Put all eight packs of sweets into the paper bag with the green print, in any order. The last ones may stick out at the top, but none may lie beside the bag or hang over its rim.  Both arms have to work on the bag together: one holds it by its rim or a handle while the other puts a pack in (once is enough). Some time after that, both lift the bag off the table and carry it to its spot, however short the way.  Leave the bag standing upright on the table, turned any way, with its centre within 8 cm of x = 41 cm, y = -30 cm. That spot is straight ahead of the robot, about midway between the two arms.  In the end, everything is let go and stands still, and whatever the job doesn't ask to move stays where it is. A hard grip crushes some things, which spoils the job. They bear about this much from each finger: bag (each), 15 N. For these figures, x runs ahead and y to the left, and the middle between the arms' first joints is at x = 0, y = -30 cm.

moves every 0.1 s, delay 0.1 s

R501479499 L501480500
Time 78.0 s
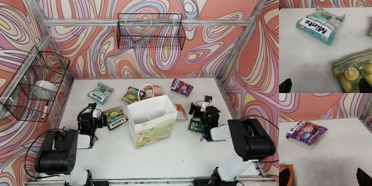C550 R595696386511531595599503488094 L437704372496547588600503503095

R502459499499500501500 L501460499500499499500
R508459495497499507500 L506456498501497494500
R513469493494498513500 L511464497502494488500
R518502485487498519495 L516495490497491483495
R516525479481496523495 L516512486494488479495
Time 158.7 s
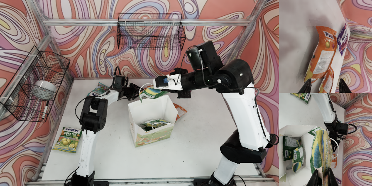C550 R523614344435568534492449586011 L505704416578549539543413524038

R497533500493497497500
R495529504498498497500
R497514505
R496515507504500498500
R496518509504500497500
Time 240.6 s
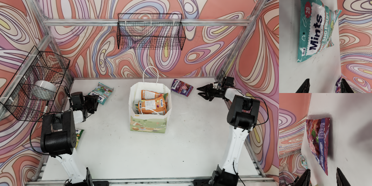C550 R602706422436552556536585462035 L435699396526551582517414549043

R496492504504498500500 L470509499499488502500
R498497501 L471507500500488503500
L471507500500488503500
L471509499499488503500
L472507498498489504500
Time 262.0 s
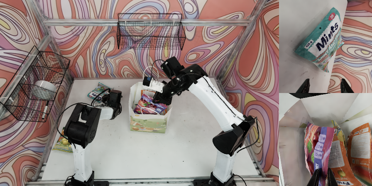C550 R519652357450586513528502596011 L447704402456549575477413544043

R500496497
R500496498
R500496498
R500496498
R499496498
R499496498
R500496498
R500496499
R500496499
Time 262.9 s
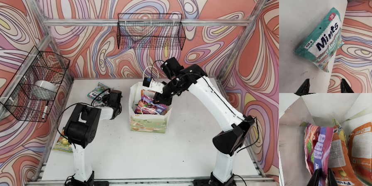C550 R519652357450586512527502596011 L447704402456549575477413544043

R500496499
R499496499
R500496499
R500497499
R500497499
R499500499500499500500
R499503499
R499505500500499498500
R498508500
R498510500500499497500
R498512500500499496500
R498515501500499495500
R498517502500499495500
R498519502499499494500
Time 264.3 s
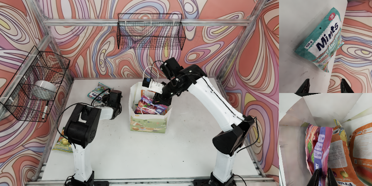C550 R518652356450586512526502596011 L447704402456549575477413544043

R498521503499499494500
R498522503499499493500
R498524503499499493500
R498526504499499493500
R498528504498498492500
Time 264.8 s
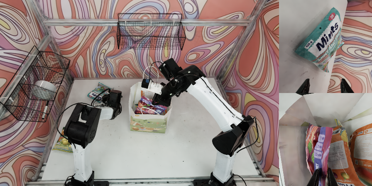C550 R518653356452587512526501597011 L447704402456549575477413544043

R498528504498498492500
R498530504498498491500
R498532504498498491500
R498533505498498490500
R498535505498498490500
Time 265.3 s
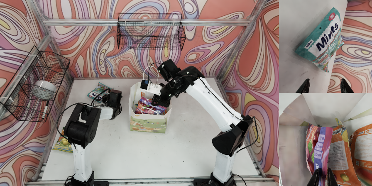C550 R517654356453587512526501597011 L447704402456549575477413544043

R498537505497498489500
R499536505497498490500
R500534505497498490500
R501533505497499491500
R501533505497499491500
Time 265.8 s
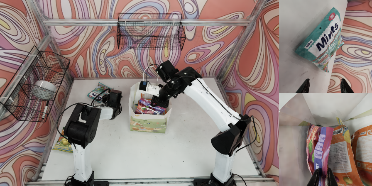C550 R516656356454588512525500597011 L447704402456549575477413544043

R501533506497499491500
R501532505497499491500
R501532505497499491500
R500500500500500500500
R500500500
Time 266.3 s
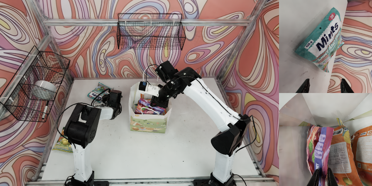C550 R516657356454588512525500597011 L447704402456549575477413544043

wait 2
R500501503500500500507 L490499502498508499500
R501501505500500499507 L480498505497515499500
R501501507500500499514 L472496506498521498500
R501501509500500499510 L473485510501524498500
R502490509500500499507 L481475513506528497500
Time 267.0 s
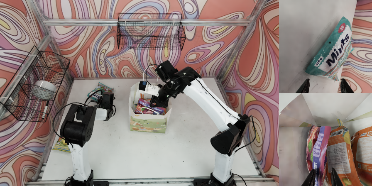C550 R516656356454588511525500597023 L438710400464557574481418554043

R502478507 L487472514508530497500
R508468502501502505500 L488474510508531498500
R518466495501504510500 L487476507508531499500
R529471497501509512500 L487476504510532499500
R531464505506513515500 L488475502511532499500
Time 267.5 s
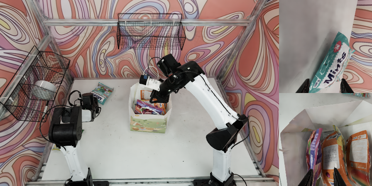C550 R517648357450586512526501597027 L426710400489559580493419558043

R529459518511517516500 L497475503511525500500
R527460526513519514500 L507476505509518501500
R517473524510515510500 L514478507508512501500
R519480524509517508510 L513480508507508500500
R524484524508520506510 L508480507507505500500
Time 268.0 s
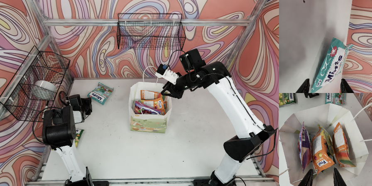C550 R528637361442576530544498590030 L421709399506555583503417555043

R535483523509525505508 L506480507507504500500
R542480523511528505500 L504481507506503501500
R548484518510529504500 L502484506505501501500
R550489515509530503500 L501486505504500501500
R537491515508523502500 L499490504503500501500
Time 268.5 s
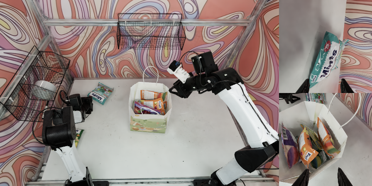C550 R541636365449572547566498575039 L423706400510552585505415552043

R537496513507522502500 L498495502
R539500512506522502500 L498498502
R538502509505520501500 L498499501
R542500508507522501500 L498499501
R542500507508522502500
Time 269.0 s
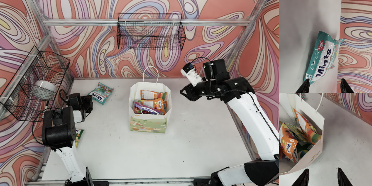C550 R554639365461572558582498558039 L423704401510550586506414550043

R540502506507521501500
R543503507507522501500
R543504507508522501500
R542506506507521501500
R543506505508522501500
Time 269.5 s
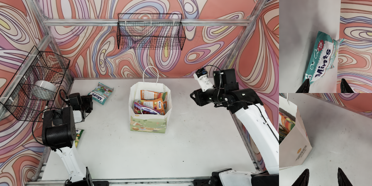C550 R569646363474571565593499538039 L423704401510550586506414550043

R541503506509521501500
R540505506508520500500
R530498507508515500500
R526497508508513499500
R524497507508512499500
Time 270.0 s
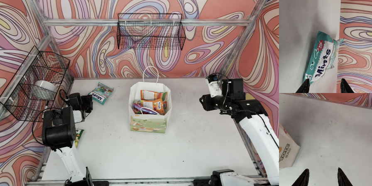C550 R581651361486570570598500519039 L423704401510550586506414550043

R524498506507513499500
R523497506507512499500
R520495506507511499500
R519495506507510499500
R518495506507509499500
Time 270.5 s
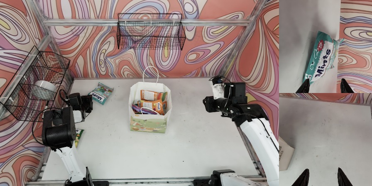C550 R586654361492569572599500511039 L423704401510550586506414550043

R518495506507509499500
R518495506506509499500
R516493506506508498500
R514492506506507498500
R512492506506506498500
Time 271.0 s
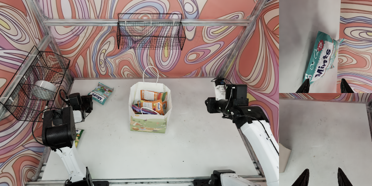C550 R589655361495569573600500506039 L423704401510550586506414550043

R511492506506505498500
R510491506506505498500
R510492506506505498500
R508492505505504499500
R506495504503503499500
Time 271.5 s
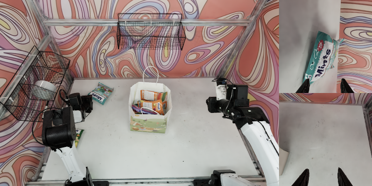C550 R590654361498566575600499503039 L423704401510550586506414550043

R503497502
hold
hold
hold
hold
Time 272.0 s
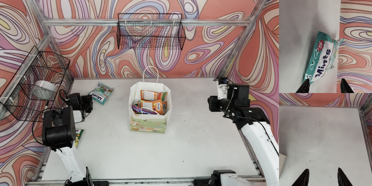C550 R592653362501565576600498500039 L423704401510550586506414550043

L501513502
L502526504
L502534506
L502540506
L503530507
L503519509
L503510513502500500495
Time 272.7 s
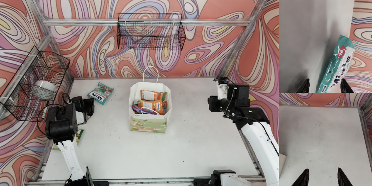C550 R592653362501565576600498500039 L423715402510552585506415552043

L503508515502499500495
L503510514501499499494
L503512513500499499494
L503514512498499499494
L503514512498499499494
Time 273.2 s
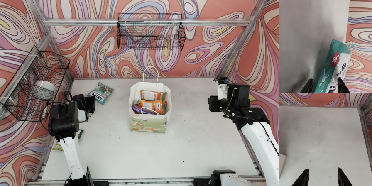C550 R592653362501565576600498500039 L424714408510549587507413548034

L503515512497499498494
L504518510496499498494
L504518510496499498494
L505516508496499498494
L505515507496499497494
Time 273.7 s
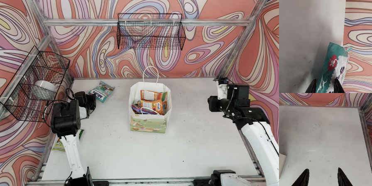C550 R592653362501565576600498500039 L424714415510548587508412547023

L504513505496499497494
L503512505496499498495
L504512505496499498500
L504513504496499498500
L504515501496499498500
